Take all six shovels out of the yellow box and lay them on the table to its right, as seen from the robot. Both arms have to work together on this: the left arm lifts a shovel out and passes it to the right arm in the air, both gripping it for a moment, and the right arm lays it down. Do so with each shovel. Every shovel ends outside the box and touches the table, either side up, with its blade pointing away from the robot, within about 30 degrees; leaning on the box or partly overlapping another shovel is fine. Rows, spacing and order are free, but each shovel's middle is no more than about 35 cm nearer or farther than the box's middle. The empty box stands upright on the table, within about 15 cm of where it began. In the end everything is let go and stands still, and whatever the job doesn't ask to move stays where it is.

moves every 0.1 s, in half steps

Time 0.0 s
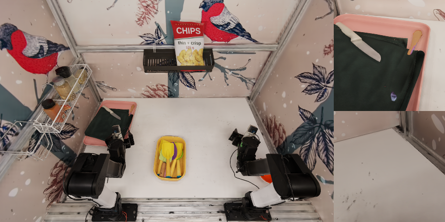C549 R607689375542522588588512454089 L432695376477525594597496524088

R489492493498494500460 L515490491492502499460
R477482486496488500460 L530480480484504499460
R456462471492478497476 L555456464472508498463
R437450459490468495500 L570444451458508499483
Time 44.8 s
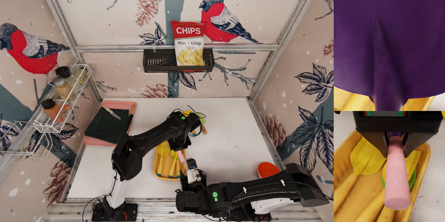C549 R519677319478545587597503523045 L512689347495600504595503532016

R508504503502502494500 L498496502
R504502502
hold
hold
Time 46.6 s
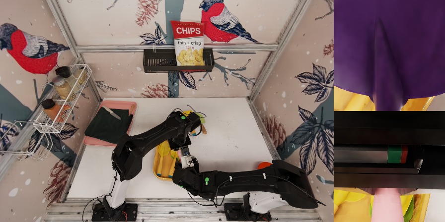C549 R516684336481544588598500521045 L512689347495600505595503533016

R494510498496494502500
R494510498496494502500
R496508498
R498506500
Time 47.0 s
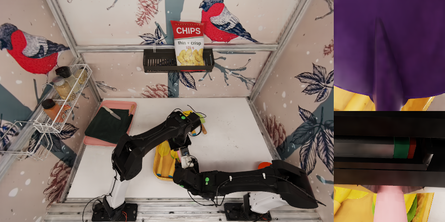C549 R515685336480545587597501522045 L512689347495600505595503533016

hold
hold
hold
hold
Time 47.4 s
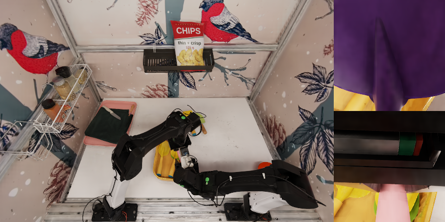C549 R515685336479545586597501523045 L512689347495600505595503533016

hold
R502498500500500500460
R502498500500500500460
R500498500500500500475
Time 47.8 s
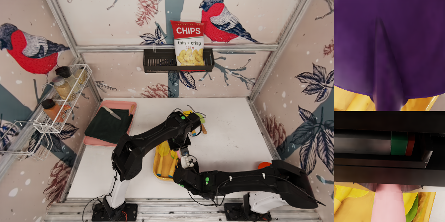C549 R515685336479546586597501523022 L512689347494600505595504532016

R500498500500500500479
R500496500500500502479
R500498500500500502480
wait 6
L502498500500500498518
L502498500500500498518
L502500500500500500515
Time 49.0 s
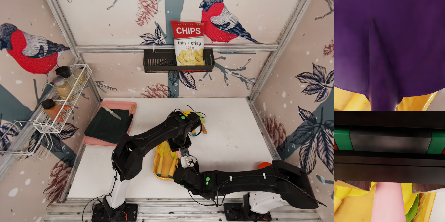C549 R515686336478546586597501524021 L512689347496600504595503532032

R498496500
R500496500
R500496500
R500496502 L496474504504500502500
R500496502 L495448508508500503500
R522496500 L485428511510500505500
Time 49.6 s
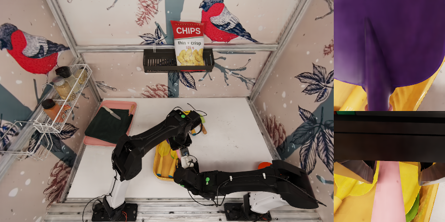C549 R515686336478546586597501524021 L513685348497600507595500533032

R544498497 L471424512510500507500
R585504511 L450454492505504514500
R610510525500504498490 L437478479503508518500
R612518561498504496490 L436498449508522525500
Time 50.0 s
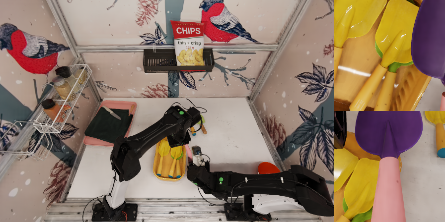C549 R530686339481545587598503519021 L509680347493599508595504531032

R594520586496502494490 L439502427514534529500
R576522604496498494490 L449504412520546532500
R564522605496492496490 L463506413522552532500
R556518605496488498490 L467506435522544528500
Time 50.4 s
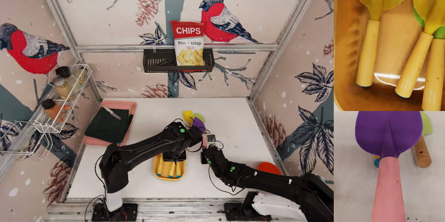C549 R550689356493548588600502507021 L501683330479596516598520508032

R550518608496484498490 L471502460520534522500
R548518610496484500490 L479494488517518511500
R545510616500484502490 L486490505514508505500
R539510621506482504490 L491486511510504501500
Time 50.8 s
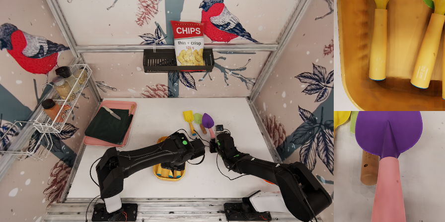C549 R566697373498555584600500502021 L499684325474594522596527499032

R537518623510480505490 L491488509508502501500
R530538607510480503490 L489488509506502500500
R521548594512478503490 L489488509506502500500
R503542570514480503490 L492490505
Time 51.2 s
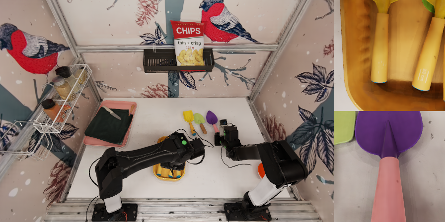C549 R576706386498557582600501502021 L499684326474594524596527499032

R490536553516482503490 L494494504
R481518539518484503490 L496498502
R480510531516486503490
R484506519510488503490
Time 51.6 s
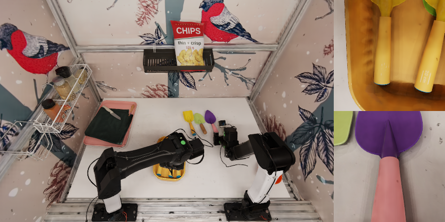C549 R576713391494553585600502506021 L498683326475593526596527498032

R489504513506490502490
R489502509504492500490
R489504509502492500490
R489504507502492500490
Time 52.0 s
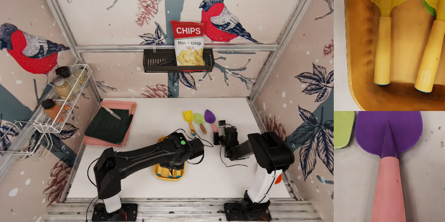C549 R576713391493552585600502507021 L498683326475593526596527498032

R489506507502492500490
R491502507502494500490
R493500508
R496500504
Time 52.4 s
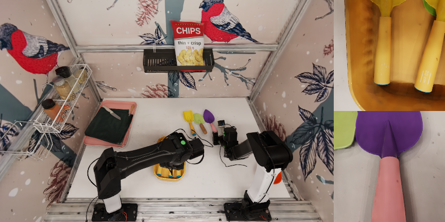C549 R575713392491551586600502509021 L498683326475593526596527498032

hold
hold
hold
hold
R500500500500500500526 L495516512496500502500
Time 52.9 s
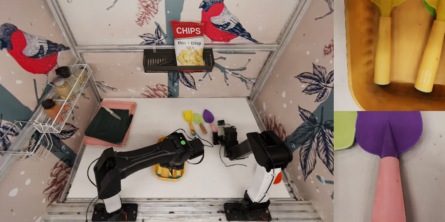C549 R574713392491551586600502510022 L498683326474593526596527498032

R500502500500500500526 L492530525492500501500
R500502500500500500521 L484560551484500503500
R502504498 L485584567476502502500
R503490492 L486606571472504502500
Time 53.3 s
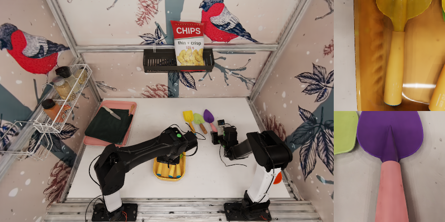C549 R574712393490550586599502510045 L493690335471594519595530499032

R503474488 L491616567472508500500
R504438480 L496612546480510494500
R504404476 L500606528489510493500
R497394462 L503592514495508492500
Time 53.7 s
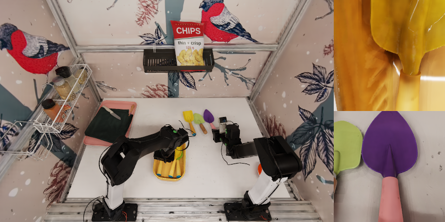C549 R574701392490547588599502510045 L488706341469595509595532495032

R490410447494498500500 L507578515499506492500
R482454442488498499500 L509560515501502492500
R474486442484498499500 L507548515
R481514456484500499500 L505534510
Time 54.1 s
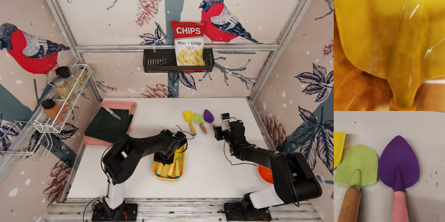C549 R572689387488545589599502512045 L488713342472595511595529493032

R495522467486504499500 L506524506
R504520476490506499500 L504518502
R504516478492504499500 L504516500
R502512480492504499500 L502516500
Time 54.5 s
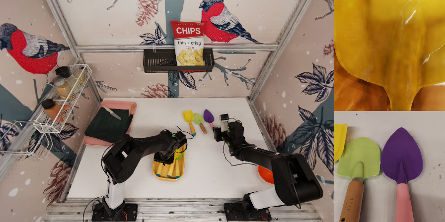C549 R571690385488548587599502512045 L489714343473596511596528493032

R502512480494502500500 L502516500
R501508484 L502514500
R501504490 L502510498
L502504498
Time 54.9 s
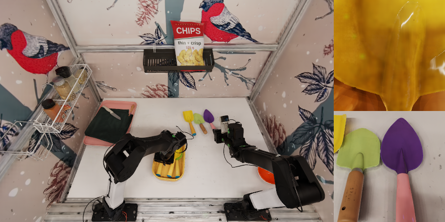C549 R571691383489551586599502511045 L489716343472596510596528493032

hold
hold
hold
R487492483 L502502498498500500467
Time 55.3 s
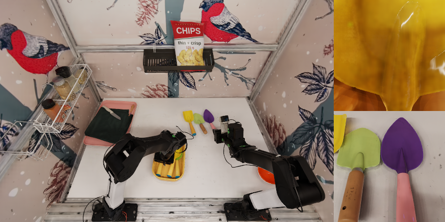C549 R571691383489551586599502511045 L489716343473596510596528493026

R475484466 L502502498498500500467
R449472434502498500500 L498500500500500502482
R437464413502498500500 L498500500500500502482
R430466394 L500478500500498500482
